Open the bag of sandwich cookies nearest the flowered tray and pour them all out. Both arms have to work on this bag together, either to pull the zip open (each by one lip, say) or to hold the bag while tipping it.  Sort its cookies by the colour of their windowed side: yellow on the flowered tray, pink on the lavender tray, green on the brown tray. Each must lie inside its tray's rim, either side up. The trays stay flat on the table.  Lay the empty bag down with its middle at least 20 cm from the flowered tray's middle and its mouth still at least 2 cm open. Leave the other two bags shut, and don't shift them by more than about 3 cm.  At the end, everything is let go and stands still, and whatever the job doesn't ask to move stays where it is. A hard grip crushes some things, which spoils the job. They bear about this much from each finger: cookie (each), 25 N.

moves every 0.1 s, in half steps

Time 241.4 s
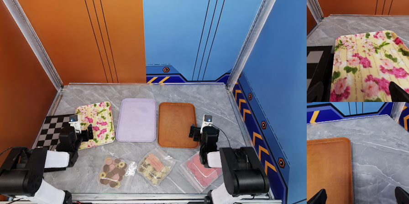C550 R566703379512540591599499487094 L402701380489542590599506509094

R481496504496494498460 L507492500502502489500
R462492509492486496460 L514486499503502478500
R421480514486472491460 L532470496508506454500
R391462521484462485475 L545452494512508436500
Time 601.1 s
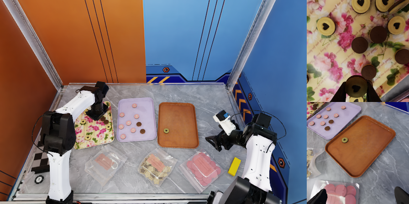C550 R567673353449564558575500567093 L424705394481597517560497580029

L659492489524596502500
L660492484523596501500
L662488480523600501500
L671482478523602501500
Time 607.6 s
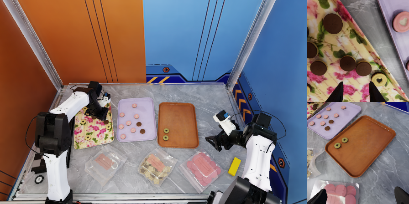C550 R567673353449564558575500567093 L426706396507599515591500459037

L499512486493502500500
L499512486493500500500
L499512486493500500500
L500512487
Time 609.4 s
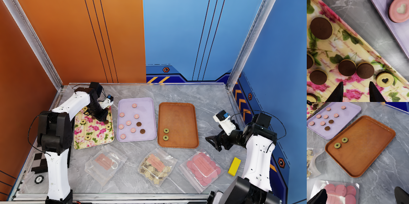C550 R567673353449564558575500567093 L425708398506599513579503438037

L446476575521598529500
L440476574521608534500
L439478575522616536500
L442480573519612536500
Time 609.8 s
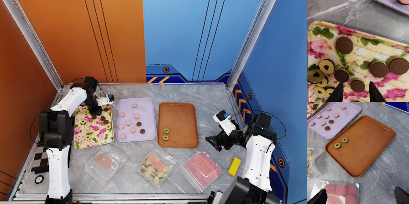C550 R567673353449564558575500567093 L418707409502598521538518409037

L442482570518604534500
L447488569515580526500
L448496564510560520500
L457500549505536514500
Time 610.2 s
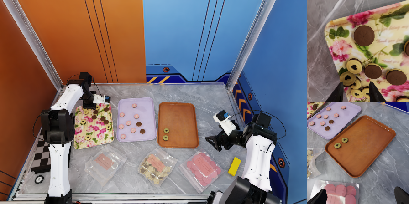C550 R567673353449564558575500567093 L411707420501596527500527404037

L468502534503522508500
L482496513501512504500
L493490508501506502500
L496486505
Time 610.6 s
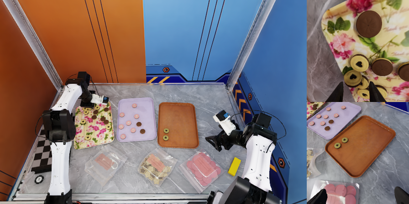C550 R567673353449564558575500567093 L408708422500597526493526404037

L496486508
L498490507
L498490507
L498490507
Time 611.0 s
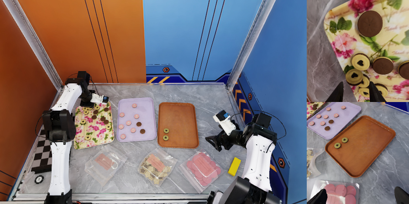C550 R567673353449564558575500567093 L408707422500596527492527404037

L496494505
L498496504
hold
hold
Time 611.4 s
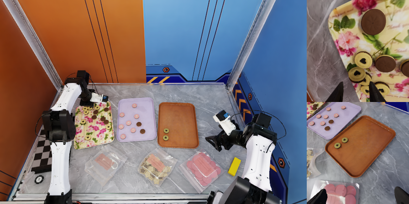C550 R567673353449564558575500567093 L408707423500596528492528404037

hold
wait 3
L495508504
L491516504
L492528509
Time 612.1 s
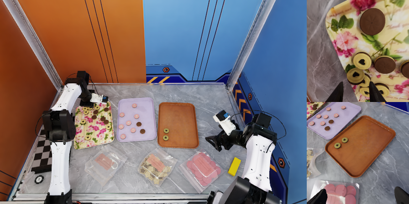C550 R567673353449564558575500567093 L407708423501596527493527404037

L494536509
L498534511
L500528510
L500520507
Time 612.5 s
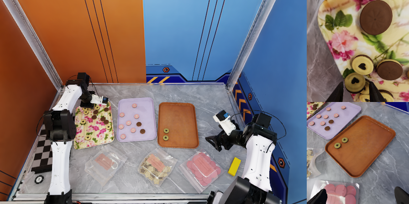C550 R567673353449564558575500567093 L406712424500596526493526404037

L501514504
L501510502500502500495
L501508502500502500495
L501508502500500500495
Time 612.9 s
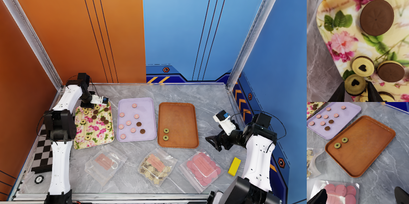C550 R567673353449564558575500567093 L407712424501596527493527404032

L501508502500500500495
L501506502501500502495
L501504502
L500504500
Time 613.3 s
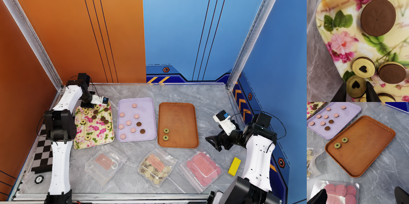C550 R567673353449564558575500567093 L407713424501596527493527404028

L500504500
L502504499
L501492494
L501480492
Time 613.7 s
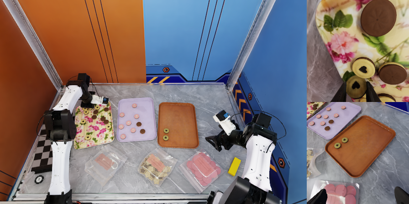C550 R567673353449564558575500567093 L407713425501596527493527404028

L500462483
L500444473
L501444474
L500446480
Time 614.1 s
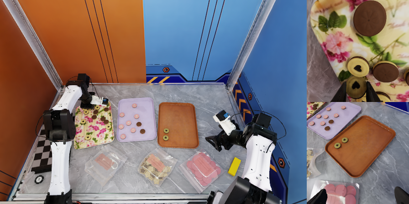C550 R567673353449564558575500567093 L407712422501597525493525404028

L500446490
L500450493
L501450494
L499448496
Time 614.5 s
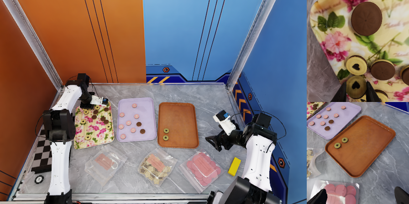C550 R567673353449564558575500567093 L407711422501597525493525404028

L500452497
L499466498
L498484501
hold
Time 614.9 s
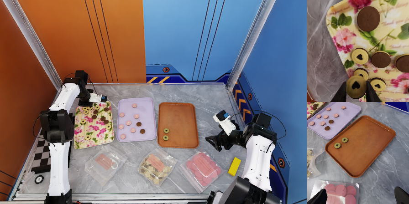C550 R567673353449564558575500567093 L407705421501596527493527404028

L497504502
L500504503
L499504506
L501504504
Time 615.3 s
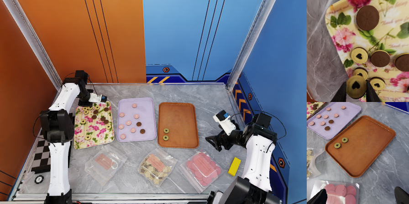C550 R567673353449564558575500567093 L406705421500596527493527404028

L500504503
L500508500
L500510500
L502510499
L502510499
L501510492500492493500
L502510486502482486500
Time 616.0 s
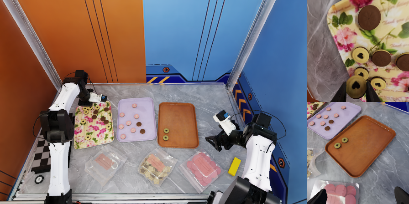C550 R567673353449564558575500567093 L406706421500596527494527404028

L507510465507458470500
L511486457519436456500
L513458463534420445500
L514448475541412442500
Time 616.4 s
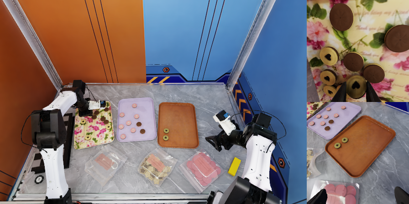C550 R567673353449564558575500567093 L407711408507596527525524406028

L518454487545410439500
L519462488542410436500
L518464487543406433500
L516464481542402432500
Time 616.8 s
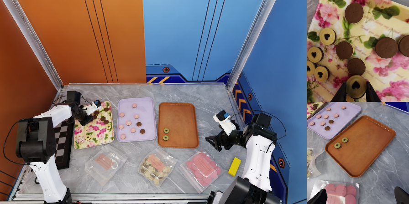C550 R567673353449564558575500567093 L408711398513589544569524431028

L513460480543404433500
L511456484544406435500
L511464492541420445500
L508474494538432454500
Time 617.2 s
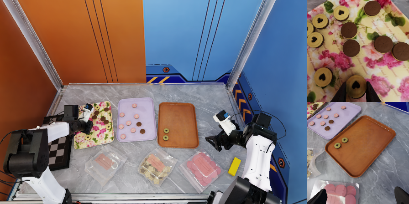C550 R567673353449564558575500567093 L409712389512580559595508470028

L507490502532454469500
L502502506526470481500
L498500511520482487500
L500502510515490494500
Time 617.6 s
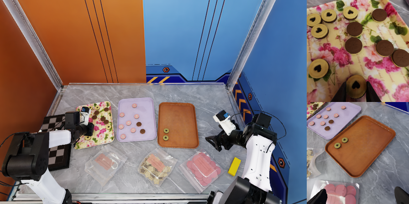C550 R567673353449564558575500567093 L409713388510573567599500484028

L500500507510494497509
L499502506509496498509
L500502503506496498506
L501502502506498498500
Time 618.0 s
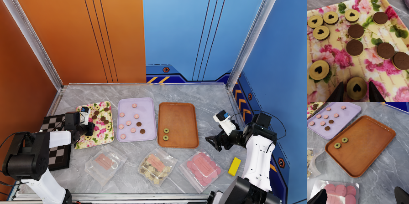C550 R567673353449564558575500567093 L409713389510572569599500486036

hold
hold
hold
hold
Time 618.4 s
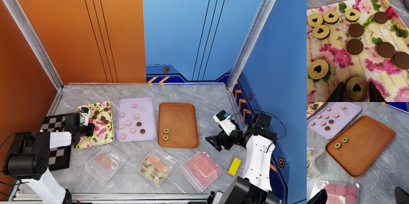C550 R567673353449564558575500567093 L409714389510571570599500486036

L501498504
hold
hold
hold
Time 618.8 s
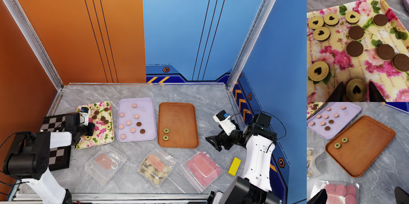C550 R567673353449564558575500567093 L409713389510570571599500486036

hold
L499486498
L499472498
L499448498
L500420500
L501402504
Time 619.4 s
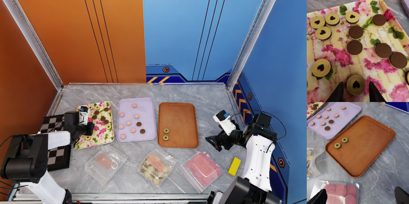C550 R567673353449564558575500567093 L409709388510571570599499487036

L501406502
L509398476491504502500
L515386454480506503500
L525356429466514508540
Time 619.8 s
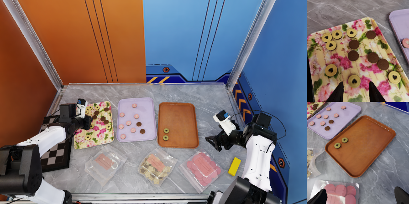C550 R567673353449564558575500567093 L411692388511572569599499485046

L530344406456518511540
L532360382444522512539
L530386363435524513518
L521428367437520512510
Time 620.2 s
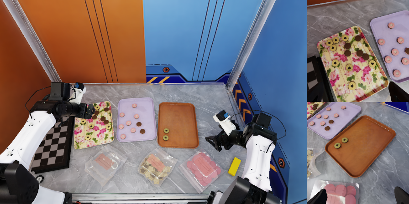C550 R567673353449564558575500567093 L417664380514581558597501475093

L512458382444516512500
L502498409454510509500
L497516432465506506500
L495512454478504504500
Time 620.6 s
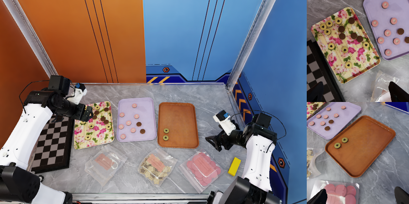C550 R567673353449564558575500567093 L418661370513590541596499471093

L496500471488504504500
L497494480492504503500
L498492484497504502500
L499492488
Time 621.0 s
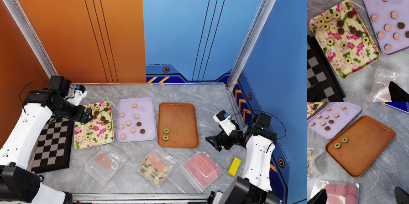C550 R567673353449564558575500567093 L418661368513592538596499471093

L500494493
L499494496
L499492498
L500494500
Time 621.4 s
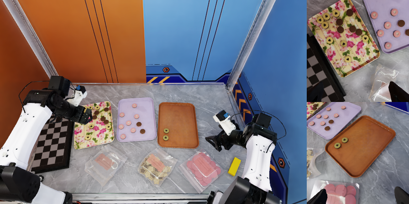C550 R567673353449564558575500567093 L418661367513592537595499470093

L500494500
L498494501
L498494501
L500494500
L500496500
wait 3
